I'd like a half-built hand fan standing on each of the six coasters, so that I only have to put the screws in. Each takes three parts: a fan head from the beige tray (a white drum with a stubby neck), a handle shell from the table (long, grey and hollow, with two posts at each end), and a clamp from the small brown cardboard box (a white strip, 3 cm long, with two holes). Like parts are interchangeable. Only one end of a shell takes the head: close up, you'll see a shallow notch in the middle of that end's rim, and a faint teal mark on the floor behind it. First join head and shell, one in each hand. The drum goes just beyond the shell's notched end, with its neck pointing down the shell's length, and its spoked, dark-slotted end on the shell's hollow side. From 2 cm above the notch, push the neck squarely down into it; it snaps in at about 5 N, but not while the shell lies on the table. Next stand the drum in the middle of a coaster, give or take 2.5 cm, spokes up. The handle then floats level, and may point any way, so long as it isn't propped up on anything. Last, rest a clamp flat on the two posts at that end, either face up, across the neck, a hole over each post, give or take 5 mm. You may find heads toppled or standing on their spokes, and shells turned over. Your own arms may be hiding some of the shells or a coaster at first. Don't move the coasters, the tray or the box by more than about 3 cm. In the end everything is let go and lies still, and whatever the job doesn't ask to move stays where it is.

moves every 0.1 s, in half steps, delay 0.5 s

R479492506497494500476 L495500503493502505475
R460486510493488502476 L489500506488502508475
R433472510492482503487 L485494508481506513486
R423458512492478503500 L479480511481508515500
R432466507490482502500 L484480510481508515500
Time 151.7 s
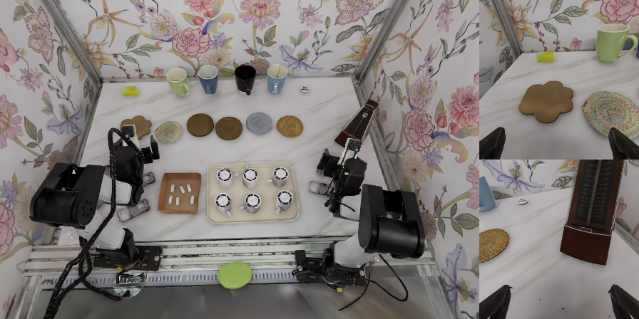C560 R583700377523533591597504474096 L407696388480526594598509519095

R433480494486482501500 L487492499476512516500
R428492485482482503500 L488502492471514515500
R421490478480480501500 L482502487468514515500
R420486475483480501500 L482500484470514513500
R423486470484480500500 L486502480468516512500
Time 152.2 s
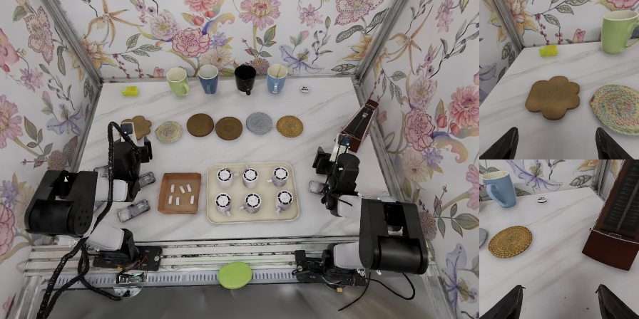C560 R573696379512536593599504486072 L404696389478533592597516517070

R427492465483480498500 L487506475468518512500
R431494458481480497500 L490508470467520511500
R430490455481480497500 L489506467468520509500
R433490452484480497500 L490504462469520508500
R437490445484480497500 L494500458469522505500
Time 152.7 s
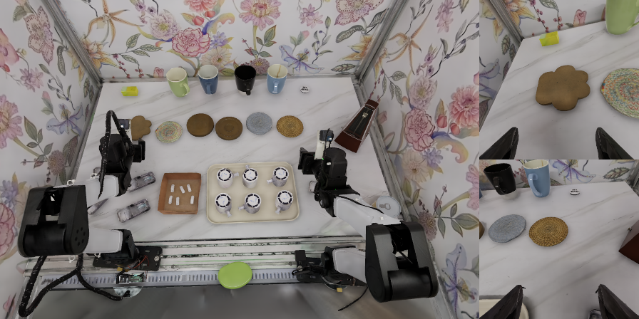C560 R555693376496544590600504502072 L399696387479547586596526509070

R441494440484480494500 L497500452470524503500
R445492438484480494500 L498498451470524501500
R449490434485478492500 L505496443472526499500
R456488429485478492500 L509492438471526496500
R461488429487478491500 L513490437473526495500
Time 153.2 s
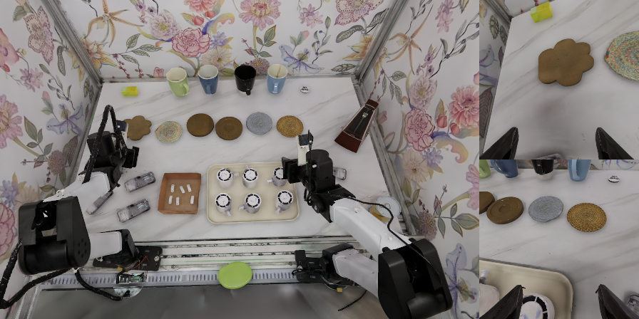C560 R539692366481553582598503521072 L395698380483562576595531496070

R467488426485478490500 L520484429472526489500
R471490421486478488500 L525482420472528486500
R478492422486480488500 L529480419474528485500
R486492422488480487500 L539476417477528480500
R497492428491482486500 L546474418479528479500
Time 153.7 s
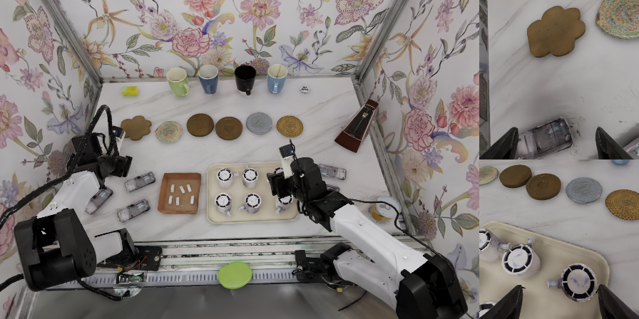C560 R526692352468561572592502539072 L393699370489576564594529481070

R501492435492484488500 L547472422483526477500
R504492447494488489500 L544472435487522481500
R507492458495492490500 L542474446490520481500
R508492470497494492500 L541476456493516483500
R508490475497496495500 L536474465498514485500
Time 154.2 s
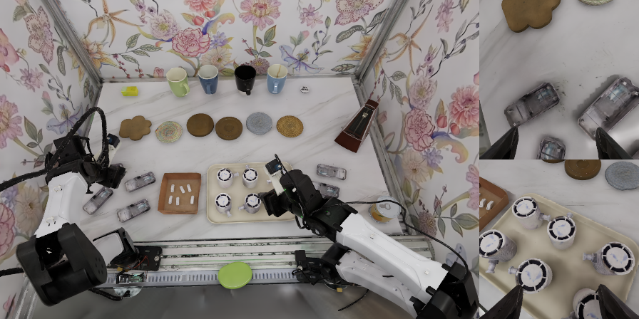C560 R518691336459569560583501556072 L394697357501585552592519467070

R509486481498496496500 L532474472499512486500
R506486484 L527474478501510487500
R505484486501496498500 L524474481501508490500
R503486484501496498500 L523474483501508490500
R503486487501496498500 L523474483504508490500
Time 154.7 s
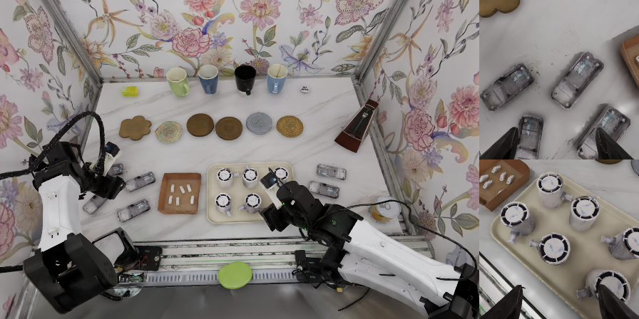C560 R518691326457574552576499565072 L399694346513589543590507458070

R501484490 L520476486504506490500
R503484497 L518480489504506493500
R502484501 L515480495504504493500
R503484503 L514480499505504494500
R502484504 L513480501505504494500
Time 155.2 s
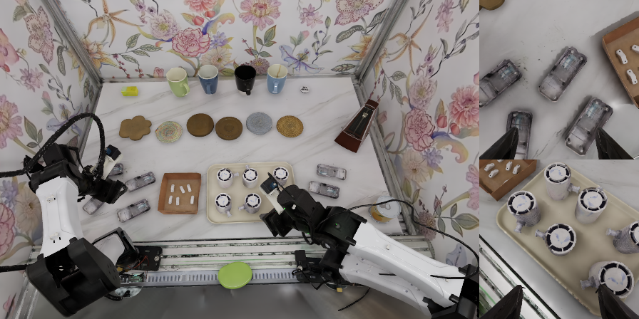C560 R518691322457576548573498568072 L401693343518590540589503455070

R502484504 L511480502505504494500
R499486504 L510484501504502495500
R500492503 L507490498
L504496498
hold
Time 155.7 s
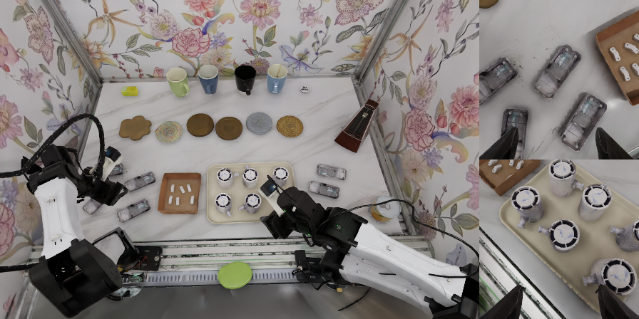C560 R519691321457577547572498569072 L402692341520590540589501454070

hold
hold
hold
R496504502502502501500 L502506507503508497500
R493508505504504501500 L507510514502516494500
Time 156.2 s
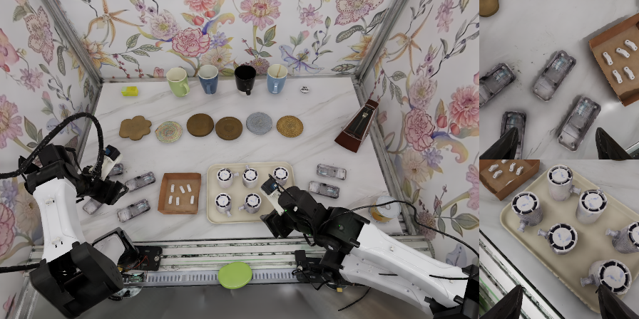C560 R519689321457576549573497568072 L404690341523588541588500453070

R489514509506506502500 L511516523505526488500
R487520515509508505500 L516518533509534487500
R487528518510510506500 L518520543515542483500
R485532517513510506500 L520520547519546482500
R484532518513512509500 L522518548526546480500
R483530520516514512500 L523518547530546478500
R486530519517516515500 L526520544534544477500
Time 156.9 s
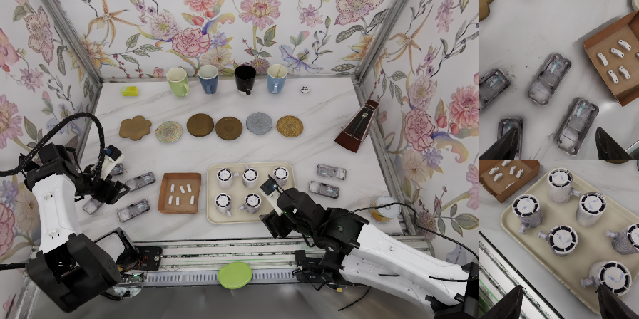C560 R518689321457574551574497567072 L405691342530587539584495446070

R484528518518516516500 L526520544535542475500
R487524518518518516500 L526524544539540473500
R488518516515516516500 L525524541539536473500
R494512516512514513500 L519516530534526479500
R498508514509512511500 L518514521525516487500
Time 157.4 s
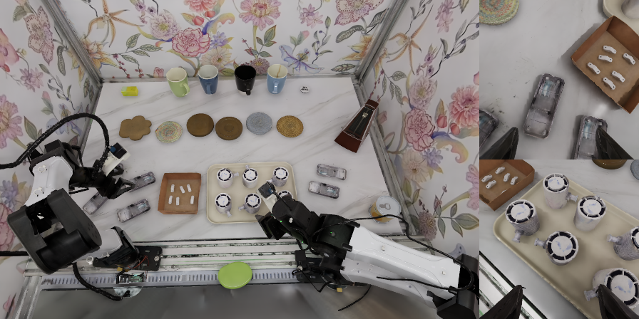C560 R515694323457569558577495564072 L408697350551579534567489426070

R499508510508508509500 L517512515518510492500
R500512506506506505500 L518518510512506492500
R502516504505504504500 L519524503505504491500
R503514503503504503500 L524526497502504491500
R503514503 L524526494499504492500
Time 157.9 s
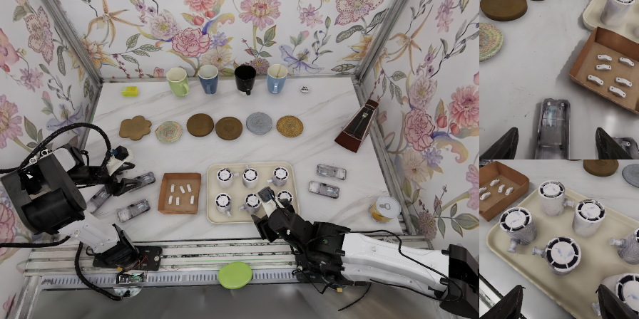C560 R513697325456561566582496558072 L412703357569564534548494413070

R503516503502504501500 L524526491498504490500
R504518501 L522526493497504492500
R503516500 L522522490497502492500
R502510501 L521516489497502492500
R502510501 L519512487494502492500
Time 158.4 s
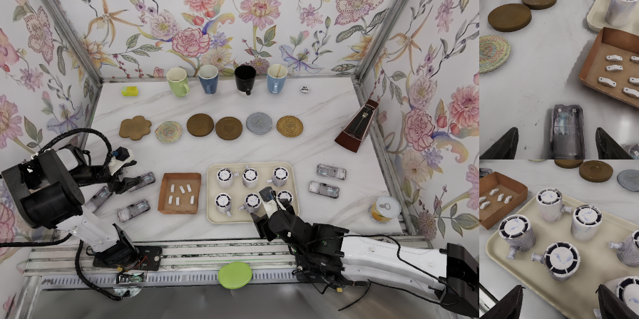C560 R513697326456557569583498555072 L412705361571560538546502411070

R503510500 L518510486492502491500
R503510500 L519510485492502491500
R503506500 L519510485492500491500
L516508485492500493500
L511506491495500496500
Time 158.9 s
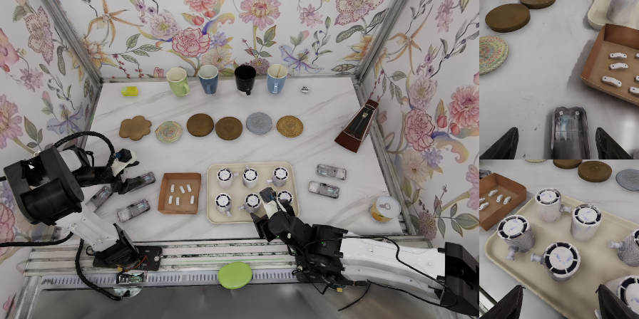C560 R513698326456557570584498555072 L413708362571559539545504411070

L504502495
hold
hold
hold
hold
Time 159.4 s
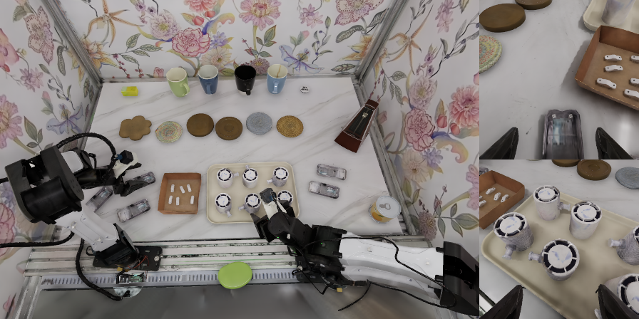C560 R513699326457557570584498554072 L415709360573557537544501410070

hold
R488516516503502500500 L510514504
R479528527 L519524506
R479530527 L519524506
R476516530 L509522511
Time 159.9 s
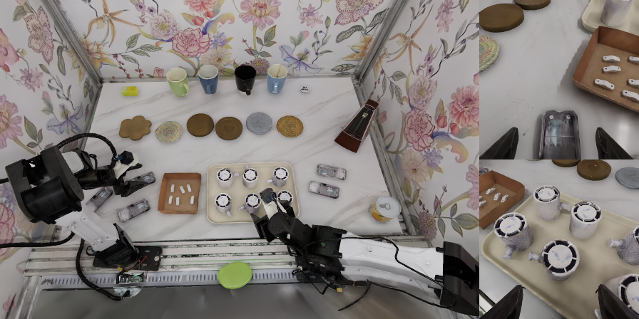C560 R513699326457557570584498554072 L416709360574557536544500410070

R471500530504496511500 L501520514
R466498529504496511500 L502520513
R470504522502494507500 L502518510
R473502516502492507500 L502514510
R477500517502494507500 L499510510
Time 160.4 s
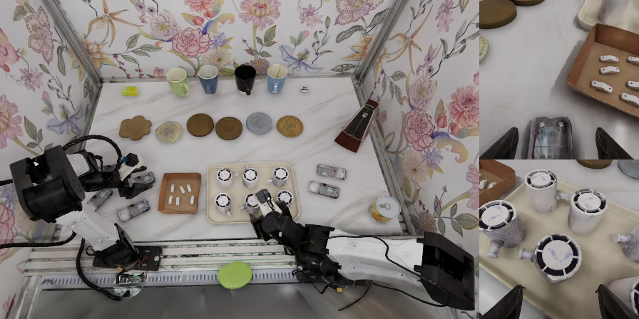C560 R512706328461560570585494552072 L419712359574557535544498410070

R478500516502494507500 L499510507
R480504514502494504500 L498510506
R481504513500494503500 L499512504
R485500511500494503500 L499508504
R486496507499494504500 L499508502
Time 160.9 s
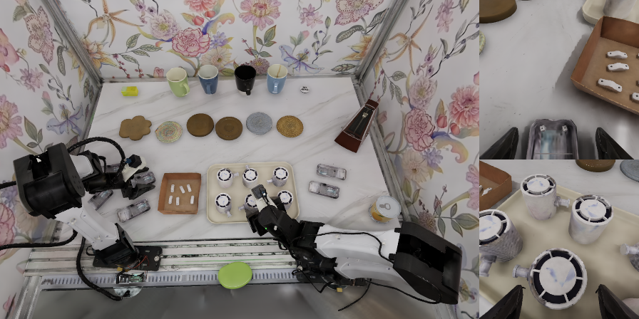C560 R509708333460558571585495552072 L419716360574557536545499411070

R488492505500496506500 L497508500
R489494504 L497508500
R490496502 L497508497
R492498501 L497506497
R494498500 L497506497
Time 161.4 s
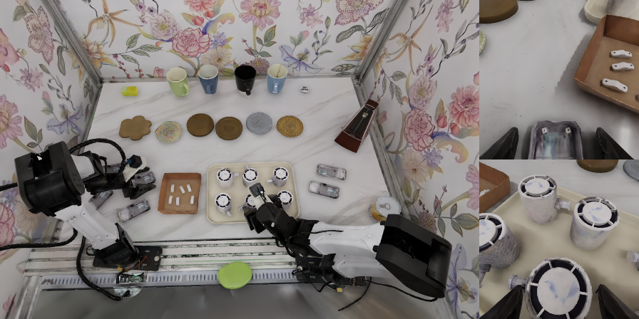C560 R507710335460557571585496552072 L420717361574556537545500411070

R496498502 L497506497
R496498502 L497506497
R496496502 L497506497
L497506497
R497496500 L497506497
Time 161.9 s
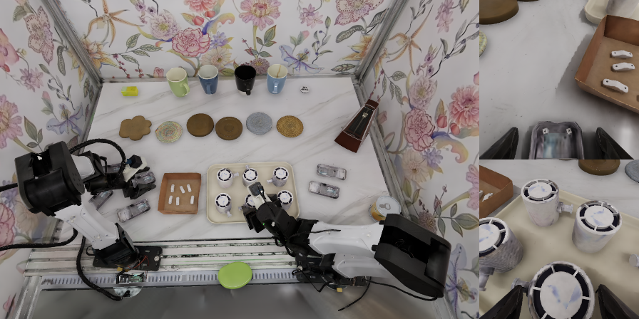C560 R506709335458557571585497553072 L420717361574556537545500411070

R499496502 L497506497
R499496502 L498506499
R499496502 L498506499
R499496502 L498506499
R499496502 L498506499
L498506499
L498506499
L498506499
L498506499
R500500500501500498460 L498506499496500502460
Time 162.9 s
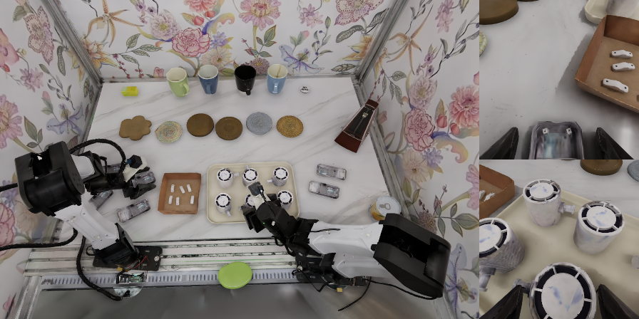C560 R506709335457557570584497554072 L420717361574556537545500411070

R500500500501500498460 L498506499496500502460
R500500500498500499460 L498504496494500500460
R501502498498500499460 L497506497497500503460
R501500498500500500460 L498504499497500503460
R501500498500500500460 L498504499497500503460
R498484499 L497482500
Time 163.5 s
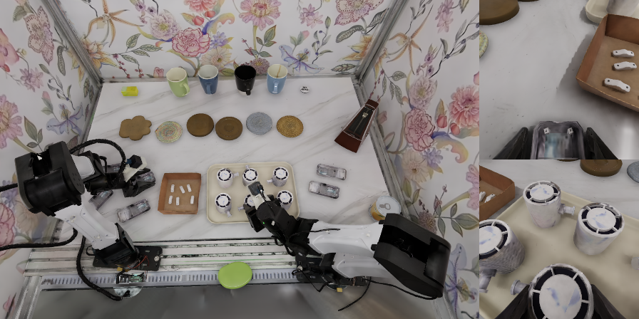C560 R506709336457556571584497553054 L420717361574556538545501411047

R497468497 L496458502
R497442497 L501424498500504506490
R498426496 L510390498505508507490
R491424498503506500490 L527388497516516509490
R484430500506512500490 L540404487522524511490
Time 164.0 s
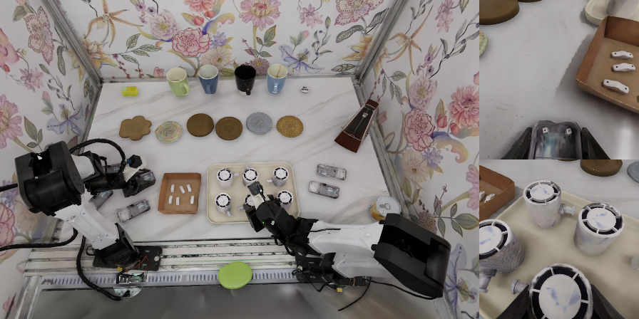C560 R506709335457557570584497554053 L420717361574555537545500411043

R489458501504514498490 L540436482517520507490
R477468511509522502490 L540452482520524510490
R463472521512528508490 L541458483526526515490
R464478519512524508490 L535464488525522511490
R455468521517526520490 L537466485528524511490
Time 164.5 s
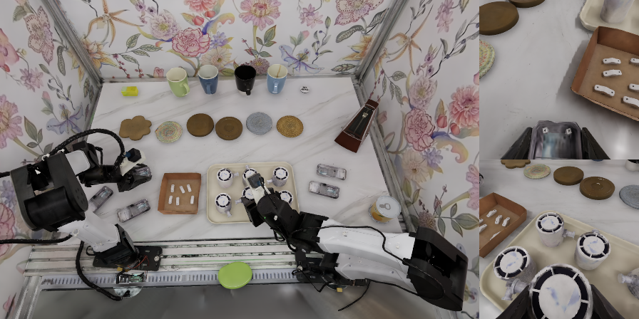C560 R503694336455553572584499554053 L420707360570563534540504409043

R445458523523530528490 L539468486528526514490
R425458519526532534490 L547464480532532518490
R417454515528532538490 L551458481537536522490
R422452514530532542490 L554452481537534522490
R426452512531532543490 L557450478534534522490
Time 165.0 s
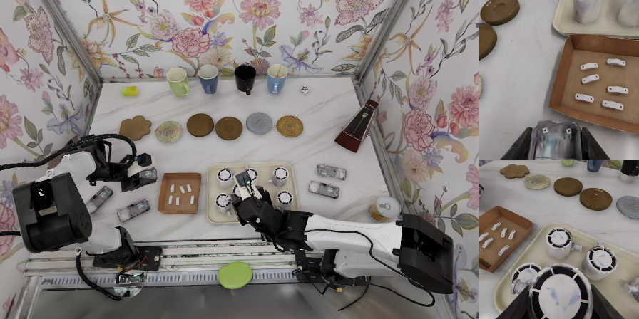C560 R496690336461550577588496548053 L427702356567569528524516404043

R432456507531532543490 L562440472533532521490
R438462504531530543490 L563434468531528519490
R462464504524524537490 L545442479523516510490
R468470504525526535490 L530446490519508503490
R467474501526526534490 L523448499517502499490
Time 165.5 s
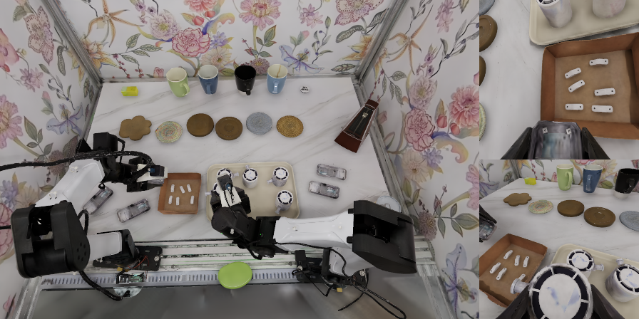C560 R481687337465535587593501537053 L435698351560576526499533406043

R461490495526530534490 L523452501515502495490
R468502491523530534490 L520452504514502491490
R487496494517524529490 L515456510511500488490
R496488505512522526490 L515458510511500488490
R498484511508518521490 L515458510512500486490
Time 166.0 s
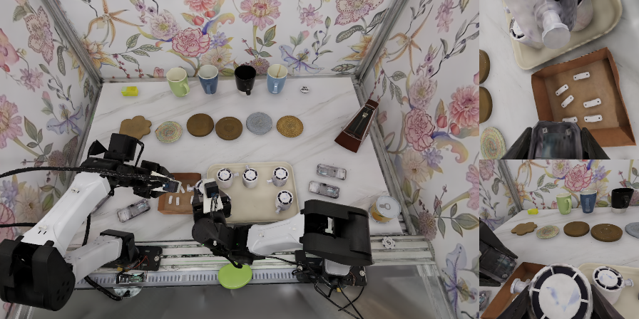C560 R469683338471515595595514527053 L444694345552582525477542412043

R491492516505516518490 L516460509510502485490
R494506510503512508490 L516462509509502487490
R498512511503508503490 L514472505508502488490
R501508514 L511484502502502491490
R498506517 L507494501
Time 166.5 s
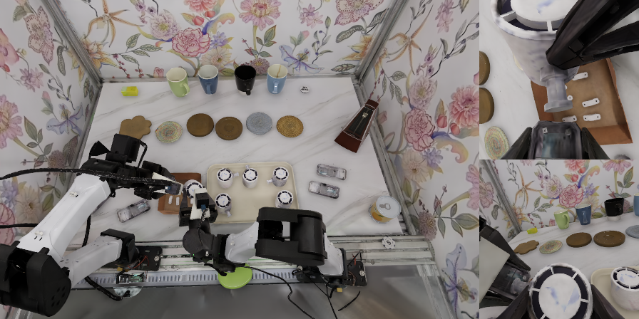C560 R463684337482500598595525517053 L444692344550583526475543413043

R497506519 L504498501
R495508517
R497512513
R498516509498500493490
R499520504498500493490
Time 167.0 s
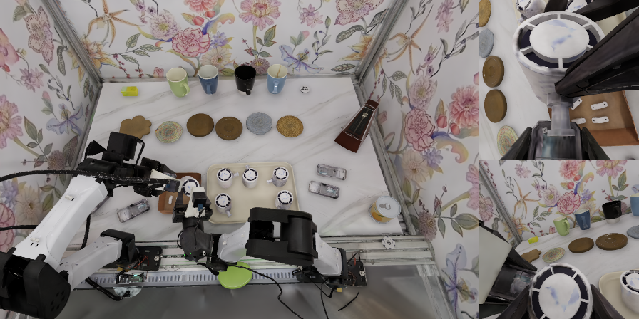C560 R460681339487497599594531514053 L446688345554579529477547415043

R497520503498500493490
R497516503
R499516504
R499514504
R500514503
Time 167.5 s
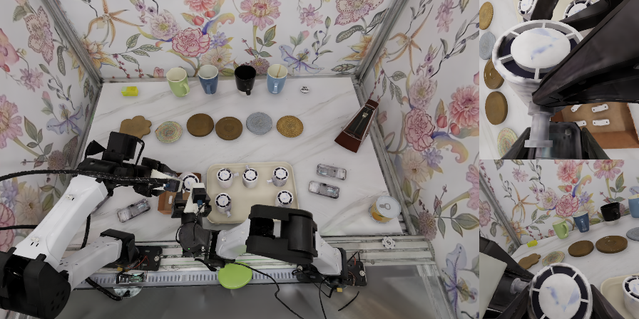C560 R460680341489497599594532512053 L447687345555578529477548415043

R499510502
R498506499
hold
hold
hold
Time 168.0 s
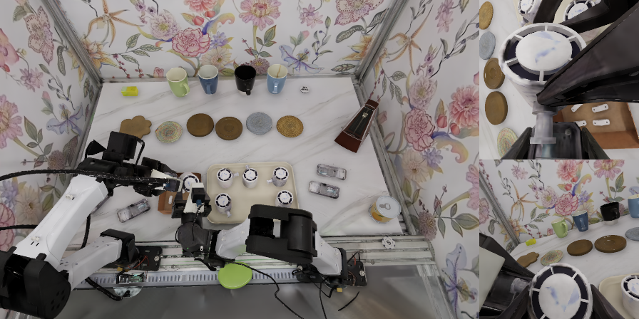C560 R460681341489497599595530511053 L447687345555578529477548415043

R497506500497498503490
R496514499495496503490
R493518502495496503490
R492516506
R492514509
R494514510
R494514510
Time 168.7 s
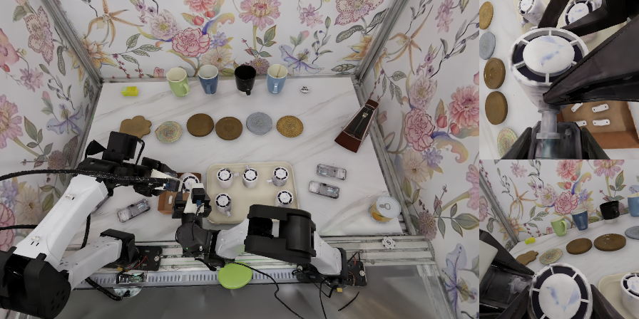C560 R460683341489498599595530511053 L447687345555578529477548415043

R495512509
R496520510500500494490 L505494497501502496490
R498530511499500489490 L515486492501506490490
R504554514497500473490 L530472484500512482490
R510574516494498458490 L545458476501518472490
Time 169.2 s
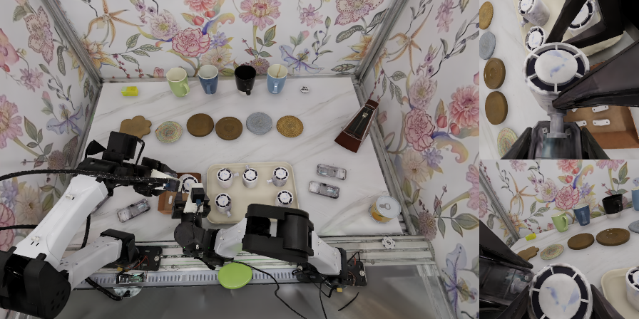C560 R459686342487500599594531512053 L447687345555578529477548415043

R515586516494498449490 L551448473502522467490
R520600517492498442490 L557440468502524464490
R524612518490498433490 L564432463502528459490
R528626519489498424490 L571424459503532454490
R530630518488498420490 L570422457503532454490
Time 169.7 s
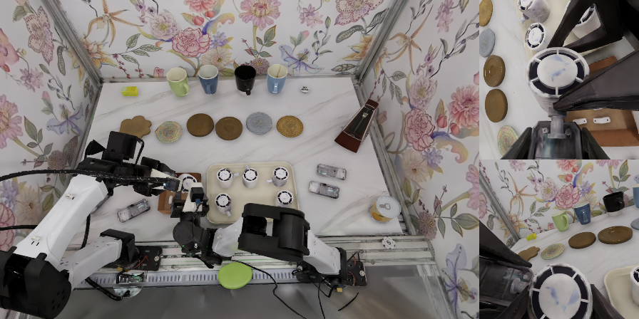C560 R457687343487500599594533512053 L446688345554579530478548415043

R532638518487498414490 L572418454504534453490
R530636518488496417490 L573416453503536452490
R530634518488496423490 L575416451503536452490
R527632518488494428490 L578414451502536449490
R525630517489492434490 L579412450501538448490
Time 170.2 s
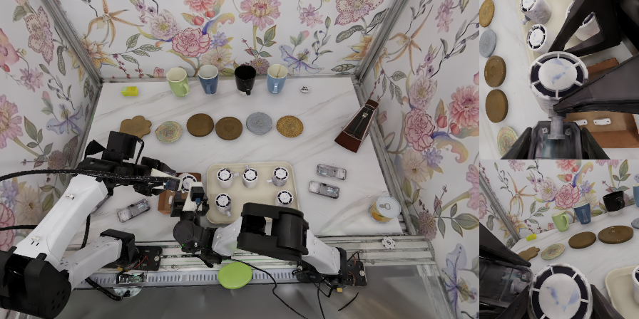C560 R457688344488500599593534512053 L446687345555578530479548415043

R525626517488494431490 L575416451502536449490
R525624517488494428490 L573418453503534452490
R522606514492496437490 L564430460502530459490
R519590512492496445490 L553442467502524464490
R513572509494498455490 L545454473501520472490
R512558508496498462490 L537464479500516476490
R510556506496498462490 L537464479501516477490
R509546505496498468490 L530472481500514482490
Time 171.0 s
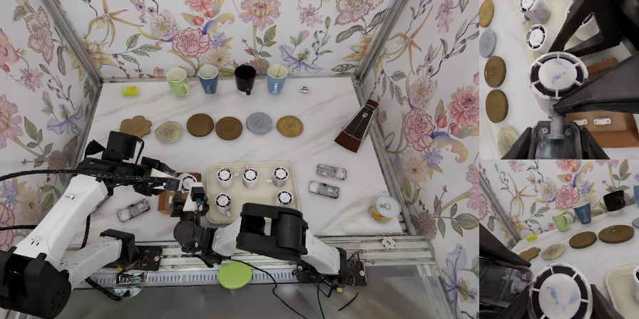C560 R457688344487499599593535512053 L446687345555578530478548415043

R507536504497498473490 L524478484500510484490
R507530504497498476490 L519482487501510487490
R506524502499498480490 L518486489499508489490
R507520501497500482490 L514488491499506492490
R506514500498500485490 L512492492500506494490
R506508500499500489490 L508496494498504496490
R504502498499500492490 L504498495500502497490
R504502498499500492490 L504498495
R504502498499500492490 L505498494
R504502498499500492490 L505498494
R504502498499500492490 L505498494
R504502498499500492490 L505498494
R504502498499500492490 L505498494
R504502498499500492490 L505498494
R504502498499500492490 L505498494
R504502498499500492490 L505498494
R504504498501500493490 L504500495
R504506498500500494490 L504500495
R503506500 L504502495
R503506500 L504502495
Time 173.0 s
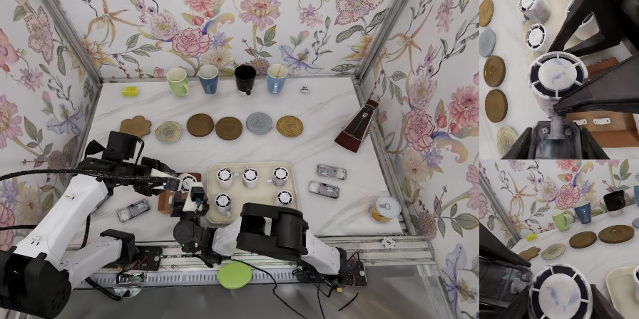C560 R457688344487499599593534512053 L446687345555578530478547415043

R503508500 L503502497
R501506498
R500506500
R500506500
R500506500
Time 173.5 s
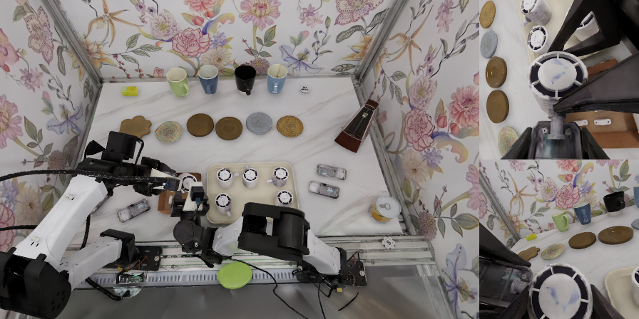C560 R458687344487500599594533512053 L446687345556578530478548415043

R500504500
R500504500
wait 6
L498500499499500502528
L498500499499500502528
L498500499500500500525
R496486502502500515490 L493502508
R493476502503500524490 L492502509
R494476500503500524490 L492502509
R496476502501500523490 L486494507
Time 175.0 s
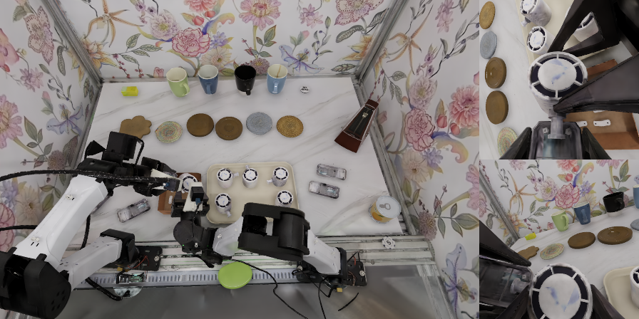C560 R458689344487501599595528512053 L447687345556577529478548415056

R496478502501500520490 L478486504
R496482502501500514490 L470472498502498504500
R496486502501500511490 L468462494
R494486524500496500490 L465458482497500500500
R494488546499492492490 L459462474493498499500
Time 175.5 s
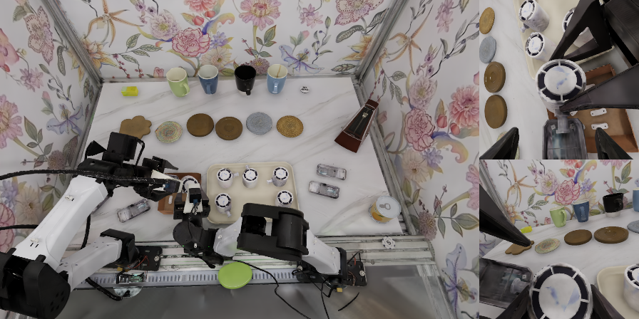C560 R458691344487501599596523513053 L448687344558577528478547415069

R498490572497486482490 L464484471487494497500
R497490585497482476490 L471504472484492494500
R495486573497480473490 L483514474484494491500
R494480567497476473490 L486522480484492491500
R494476567495472472490 L489530482484492491500
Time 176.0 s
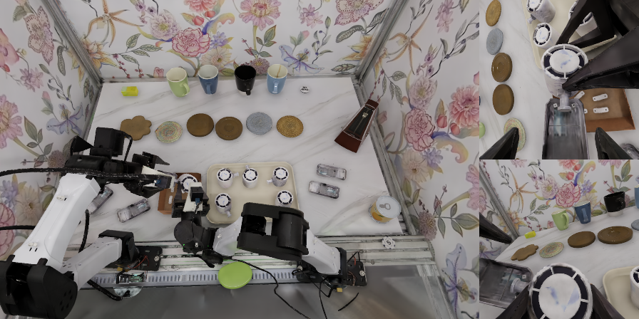C560 R458689345486500599594530513053 L441681345555578531480548415069

R499476574495470472490 L489538482481490491500
R511480579493468472490 L488538487481488491500
R516484575493468472490 L488536487481486491500
R516486570490466472490 L488536489482486490500
R522488562490464472490 L488534489482486490500
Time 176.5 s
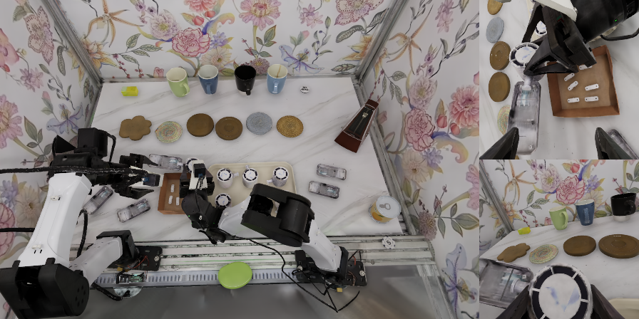C560 R459690362480505598596520519053 L435680343555578531487544411069

R528488556488462474490 L487534491482484490500
R532486552490462478490 L487530491485486490500
R537484546489460479490 L486528488485484490500
R540488543487458481490 L486528488484484491500
R538486536489460482490 L489526488484484491500
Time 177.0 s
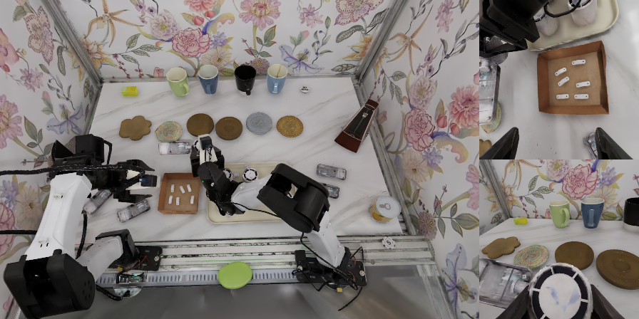C560 R465691380468515594595507531053 L431686341555578529497537407069

R540482533489458482490 L486526488482484490500
R542482528488456484490 L485526487482482490500
R537480522489458485490 L486524485482482490500
R542480521491458486490 L488524484484482488500
R544484520489454485490 L486524482484482488500
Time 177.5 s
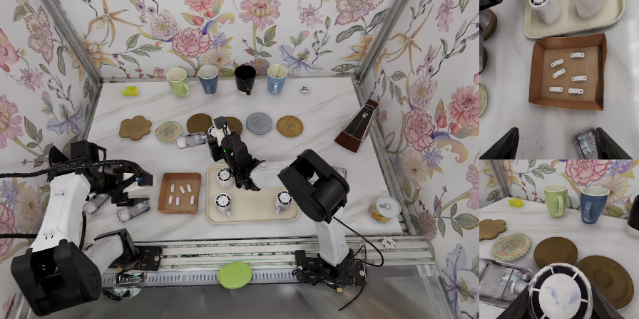C560 R477693394456529585589500546053 L427691340555579529508530405069

R536486513491456486490 L489522482484484488500
R540494522490456484490 L489520479482484490500
R538514523487452481490 L489520477481482488500
R528530514486456482490 L491518476481484488500
R533546513485454481490 L494520473479484487500
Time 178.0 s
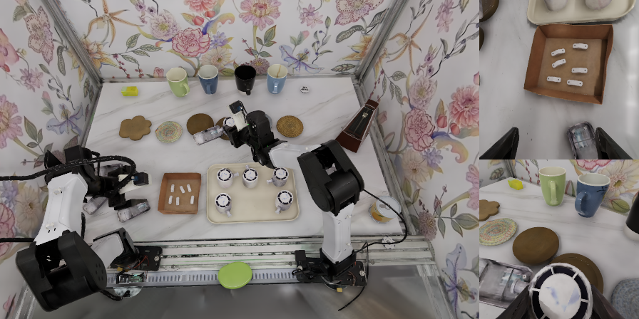C560 R489695404444540573579498561053 L423694340553579531519524405069

R536552510482452481490 L493518472481484486500
R526542507485456484490 L495518472482486487500
R539532510484454488490 L497518470481484486500
R544526507484448491490 L497518470481484486500
R533522499484454494490 L500516473482486487500
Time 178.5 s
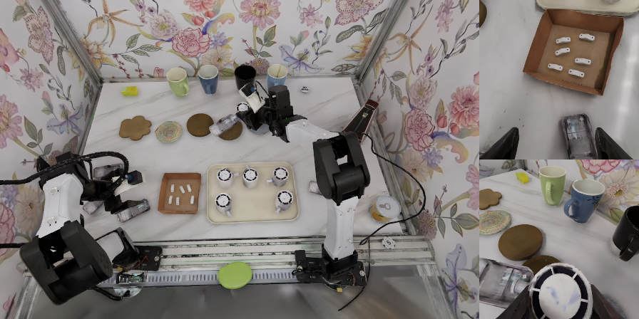C560 R499690415435546560565493576053 L418697339552579532531518407069

R536538484480454498490 L502526473482486487500
R529552461477452501490 L507532474482488487500
R519550461478456504490 L506534476483488485500
R508556451478468504490 L506530484488492489500
R499550446479478506490 L509524489491494492500
